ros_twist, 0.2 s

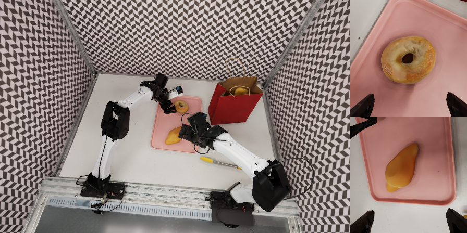R 260 -86 130, 35 32 -88, -16 -90 -40, 93. L 483 19 65, 21 -48 -85, -91 -42 2, 92. Camera -130 -41 975, 51 3 -86, 8 -100 1

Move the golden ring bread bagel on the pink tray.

right_twist: {linear: {x: 0.000, y: 0.000, z: 0.000}, angular: {x: 0.00, y: 0.00, z: 0.00}}
right_gripper: {position: 0.093}
left_twist: {linear: {x: -0.055, y: 0.101, z: 0.080}, angular: {x: -0.04, y: -0.01, z: 0.00}}
left_gripper: {position: 0.094}
